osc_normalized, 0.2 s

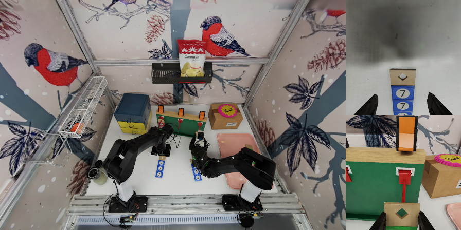R 336 -96 157, 98 -16 -11, -16 -99 1, 42. L 263 133 54, -1 0 -100, -14 -99 0, 60. Camera -116 61 899, 64 0 -77, -1 -100 -1

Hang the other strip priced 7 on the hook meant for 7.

[0.026, -0.003, -0.001, -0.006, 0.002, -0.021, 0.24, 0.000, 0.000, 0.000, 0.000, 0.000, 0.000, -0.26]
